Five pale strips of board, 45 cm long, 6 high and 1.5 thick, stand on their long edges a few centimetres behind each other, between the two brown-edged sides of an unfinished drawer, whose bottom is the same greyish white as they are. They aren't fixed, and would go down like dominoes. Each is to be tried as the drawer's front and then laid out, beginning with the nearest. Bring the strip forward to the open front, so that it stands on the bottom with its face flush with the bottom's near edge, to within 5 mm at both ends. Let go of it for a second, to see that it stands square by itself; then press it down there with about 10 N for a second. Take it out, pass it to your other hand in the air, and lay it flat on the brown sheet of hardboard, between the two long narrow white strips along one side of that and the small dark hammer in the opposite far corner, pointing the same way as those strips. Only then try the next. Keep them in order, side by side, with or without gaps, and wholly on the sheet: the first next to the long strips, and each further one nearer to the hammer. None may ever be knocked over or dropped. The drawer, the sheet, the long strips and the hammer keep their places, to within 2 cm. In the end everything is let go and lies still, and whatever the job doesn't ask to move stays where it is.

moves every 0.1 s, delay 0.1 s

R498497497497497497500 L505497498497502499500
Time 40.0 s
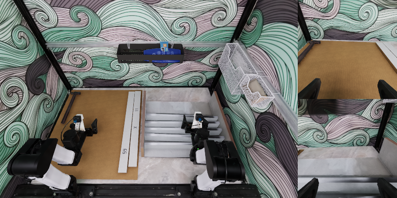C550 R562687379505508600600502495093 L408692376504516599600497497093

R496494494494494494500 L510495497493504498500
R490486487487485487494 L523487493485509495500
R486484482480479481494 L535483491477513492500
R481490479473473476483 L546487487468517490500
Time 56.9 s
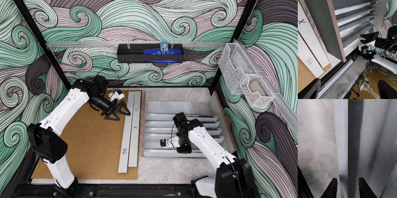C550 R541703333500600506502494600035 L469659357572568483565426483093

R501498495497500500500
R500499496
R500506497
R500514499
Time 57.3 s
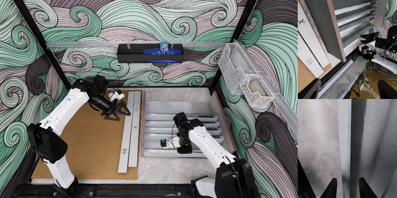C550 R541703332500600504502496600035 L469659357572568483565426483093

R500523499
R501532499
R500530500
R499524503
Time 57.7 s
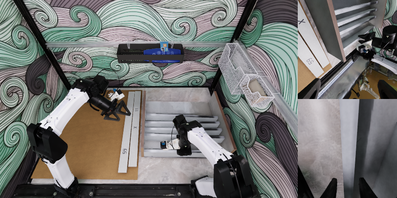C550 R542710331501600501502499600035 L469659357572568483565426483093

R499514505
R499509503
R500507501501500500465
R501507499500500500465
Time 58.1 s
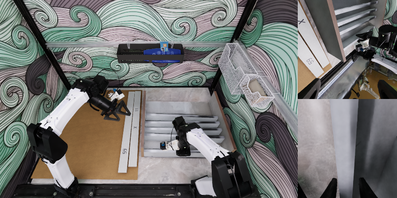C550 R541711332500600503502497600015 L469659357572568483565426483093

R501506499500500499485
R501506499501500499486
R501506499501500499486
R502506499501500499486
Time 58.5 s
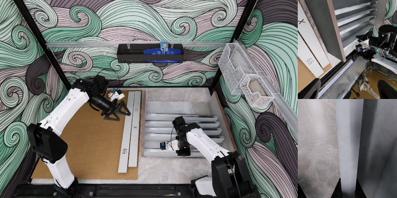C550 R541712332500600503502497600015 L469659357572568483565426483093

R502501498
R502495497
R502483490500500499490
R502470483
R503446479505501499490
R501427479510501499490
R502413484518501499490
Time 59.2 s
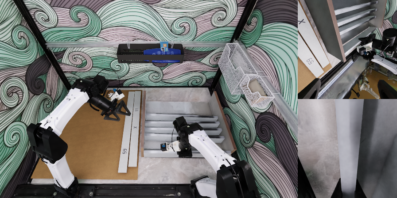C550 R541700328499600507501493600015 L469659357572568483565426483093

R504408486522502499490
R501408491529501500490
R502409496535501498490
R479433502532488500490
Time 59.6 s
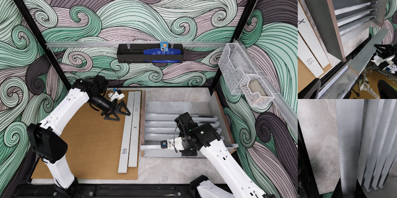C550 R538672325495594533496467594015 L469659357572568483565426483093

R459453510527478501490
R439474519521469503490
R426479526519463506490
R417478530519458510490
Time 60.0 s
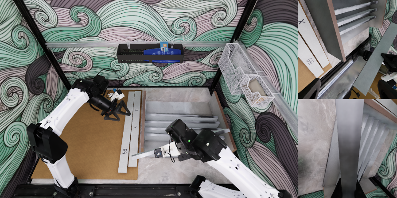C550 R524666325484589543467454583015 L469659357572568483565426483093

R410477529518453513490
R407479528517450515490
R404482527516447516490
R409485526515450518490
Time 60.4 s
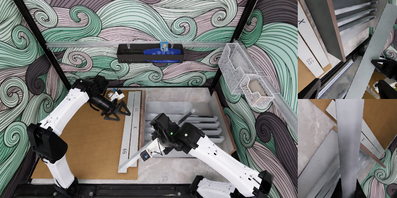C550 R500670331463587533436450559015 L469659357572568483565426483093

R415484526515453520490
R433478522515464520490
R446472518514473519490
R463466512513483517490
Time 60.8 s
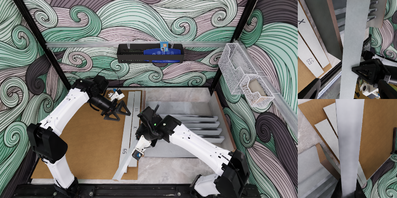C550 R482676335447583516423445532015 L469659357572568483565426483093

R474464510512490515490
R481465510511494513490
R484467510510496512490
R485468510509498511490
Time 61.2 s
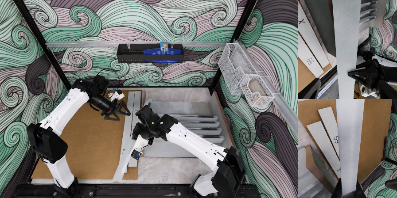C550 R479675335443581514423441525015 L469659357572568483565426483093

R485468510509498511490
R487471510508499510490
R491479507506499508490
R495487503503500505490
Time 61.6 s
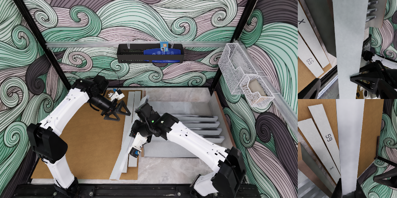C550 R475669338437576517427435520015 L469659357572568483565426483093

R499492501502500503490
R500494499
R501496499
hold
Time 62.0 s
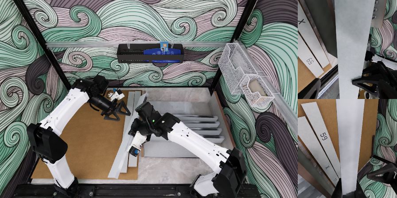C550 R475667338435573518429432519015 L469659357572568483565426483093

hold
R500503500
R500503500
R500503500
R500503500
R500503500
R500503500
R500503500
R500503500
R500503500
R500503500
R500503500
R500503500 L507504498
R500503500 L515509496501501500500
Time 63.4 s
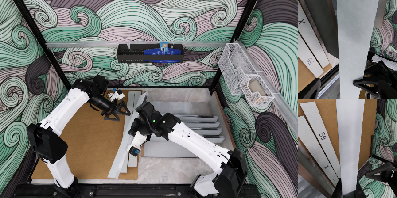C550 R475667338434573519429432518015 L469659357571568482566426483093

R501503500 L525516493
R500503500 L531517493503500499500
R500503500 L526512497504499499493
R500503500 L519504502506498498493
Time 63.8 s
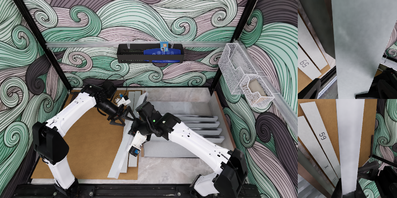C550 R475667338434573519429432518015 L478668352569568477567427484090

R501502500 L510493506507497497500
R501502500 L504491505506497498500
R500502500 L501489503505498498500
R500502500 L500488501504499498500
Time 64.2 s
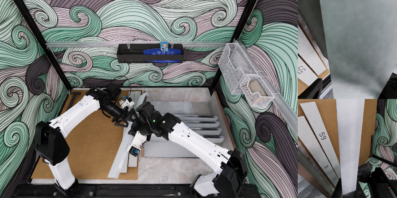C550 R475667338434573519429432519015 L480670354570568480566427483087

L499488500504499499500
L499489499504499499500
L499490499503499499460
L500493500502500499460
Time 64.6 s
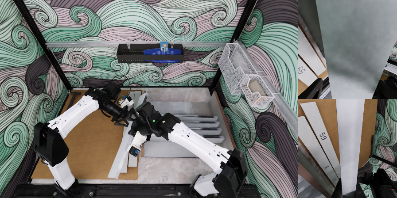C550 R475667338435573518429432519015 L480667354571568482566427482068

L500499500501500500477
L501499500500501499485
L501499500500501499485
L501499500500501499485
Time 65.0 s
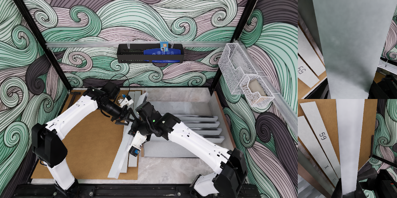C550 R475667338434573518429432518015 L480667354571568483566427482061

R501501500499501499524
R501501500499500499524
R501501500499500499520
R503503498 L502499500
R503504497 L501499500
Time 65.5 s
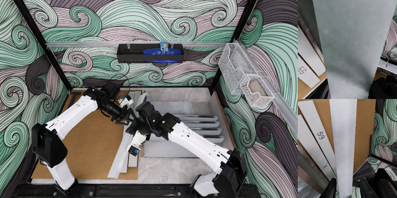C550 R474666339433572519430431518038 L479667354571569483566427481061

R503504497 L501499500
R503503498
R509495496 L501499499
R516486495 L502499500
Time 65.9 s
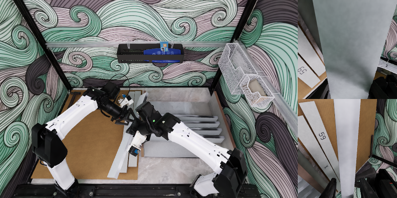C550 R475667338435573518429432519038 L479667354571569483566427480061

R533480497497507498500 L496504506500498503490
R549476497495512496500 L490509512500497507490
R560489502489523493500 L474524526502493518490
R565506508484532489500 L459537539505490528490
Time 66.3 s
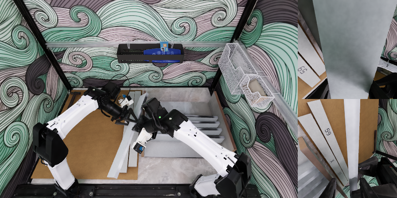C550 R486660340439576523430435530038 L479669355568571483569430481061

R567526512479538485500 L445552546507487537490
R568534514477541483500 L436561546507486542490
R569538514476543483500 L434566539507486546490
R568542515476543483500 L432568534506486547490
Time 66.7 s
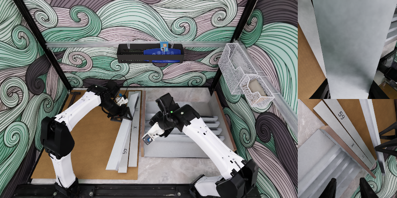C550 R507668346460588526442454568038 L465685368542590493590457488061

R568545514477543483500 L439568528506487542490
R568548513477543483500 L445569523506488537490
R565553510478541483500 L458561516505490527490
R563559507477540484500 L470551513505493519490
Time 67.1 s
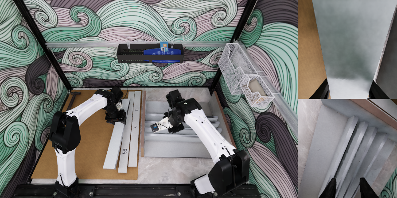C550 R527681354484597519475478594038 L453706373511599497599489495061

R548557502482530487500 L479534511505495512490
R535551499487522490500 L484523509505496509490
R520537497493513493500 L485514507504496508490
R511525498496508495500 L485510504502497508490
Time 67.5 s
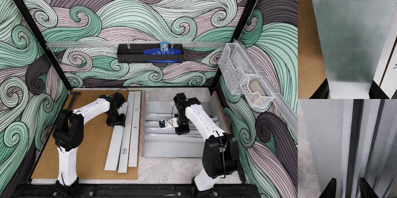C550 R540697355498600505500495600038 L451713376508600500600492496061

R507515498498504497500 L484508501501497508490
R506510496498502498500 L484508500500497508490
R505509493497501498500 L484507499500497508490
R505508492497501498500 L484507499500497508490
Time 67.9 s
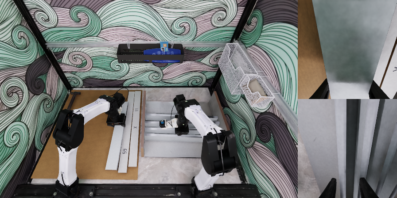C550 R540698357498600506503494600038 L451713376507600501600493497061

R505508491497501498500 L485507499500497507490
R505508491496500498500 L488505499500498506490
R504506493497500498500 L492503500500499504490
R503502496 L497500500
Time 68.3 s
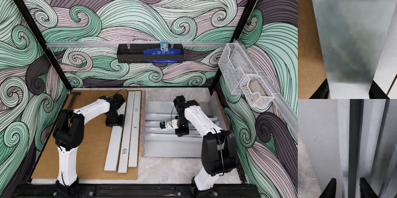C550 R541700356500600504504496600038 L448715376501600501600499499061

R502502497
R501501497
R500501498
R500501498
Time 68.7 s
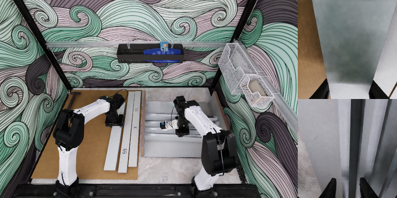C550 R542700355500600503504497600038 L447715376500600502600500499061

R500501498
hold
hold
hold
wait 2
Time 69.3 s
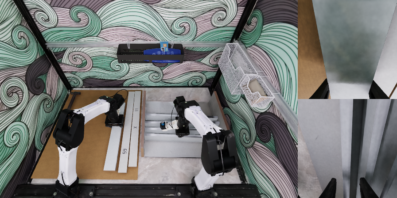C550 R542701355501600503504497600038 L447715376500600501600500499061

hold
R499504499 L501504501
R499508498 L501509501
R499513499500501500500 L501513501
R498516503 L501516501500500498490
R498518506 L501518501
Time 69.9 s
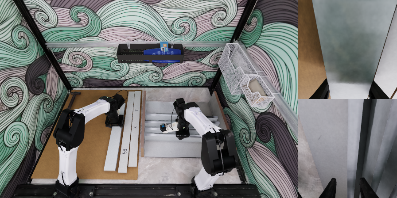C550 R542704352501600499504500600038 L447717376500600501600500499061

R497520507503501500500 L502517501
R497516509504501500500 L501515502
R498513510504500501500 L501512502
R497506510504500501500 L501510502
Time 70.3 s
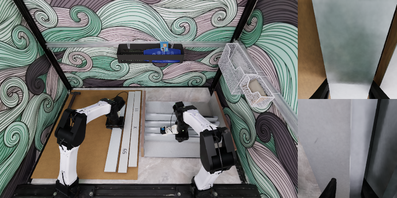C550 R542710352502600499505501600038 L447720376500600500600500499061

R497502509504500501500 L501510502
R497500507504500501500 L501510501500500499514
R498499506503500501500 L501510501500500499506
R498499505 L500510501
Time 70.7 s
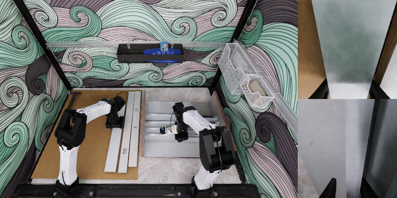C550 R542711353502600500505500600038 L448721376501600501600499499070

R498498506 L500509500
R498498505 L499506499
R498498504 L499505499
R498498503 L498505499
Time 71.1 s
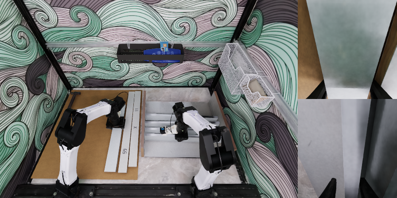C550 R542711354501600501505499600038 L448721376501600501600499499066

R499498502 L498497498
R499498502 L498489498
R499498501 L499477500
R499498501 L499466500
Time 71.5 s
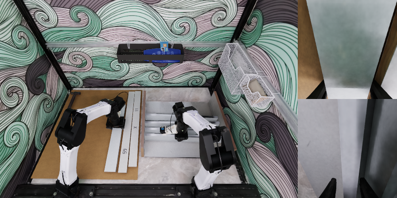C550 R542711354501600501505499600038 L448721376501600500600499499066

R499498501501500500462 L501443500501501499500
R499498501501500500462 L501426498501501497500
R499491497501500500484 L511414488500504487506
R499484492500500500486 L519409477498507477506
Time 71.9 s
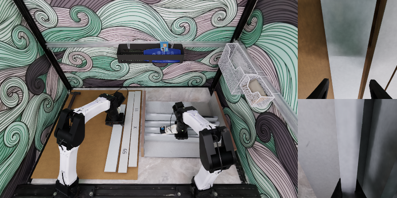C550 R542711354501600502505498600015 L449707378504600501600496499068

R499481475500499500486 L526413465496511469511
R499479460501499500486 L531417460494513464508
R500488448501498500490 L536419458494514460511
R501500441 L539418459494515458507
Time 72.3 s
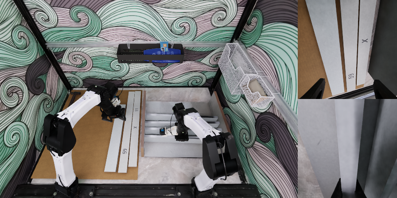C550 R541706346501600505504495600015 L457685369535594495593465492082

R500509450497499500490 L538421461495514459509
R500512462 L536423464497513462506
R500509479 L527437470498510470505
R500506488 L520448476500508476500
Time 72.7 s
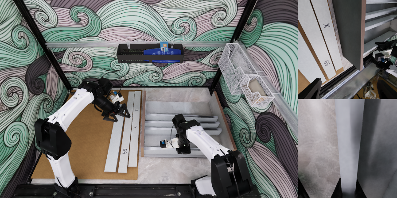C550 R541710331501600501502499600015 L467668361563576484575435487092

R500502496 L512461482501506484500
L507469487503504489500
L504474490504503492500
L502476492505502494500
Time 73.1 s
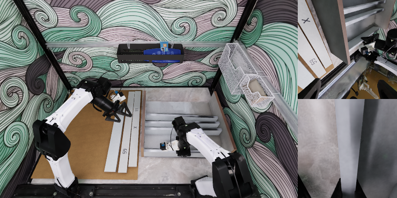C550 R541711331501600502503498600015 L469664359569569480568428486092

L502477493505502495500
L501478493505502495500
L501480494504502496500
L501487496503501497500
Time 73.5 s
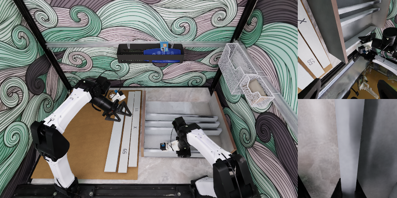C550 R541710331501600502503498600015 L469660357571568482565426483092

L501495498
hold
L500504501
L500504501
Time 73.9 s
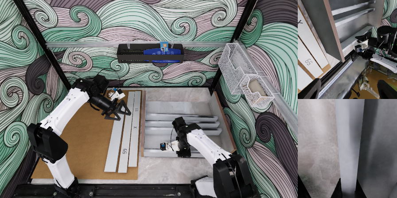C550 R541710330501600502503498600015 L469658357572567482564425482092

L500504501
L500504500
L500504501
L500503501
L500502501
L500502501
L500502501
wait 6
R500502500
R500504500
R500504500
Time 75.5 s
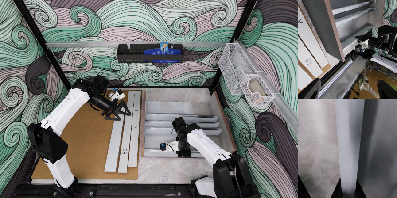C550 R541711330501600502503498600015 L469658356572567482564426482092

R500502501
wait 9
R500502500
R500503500
R500503500499499500520
R500503500499499500520
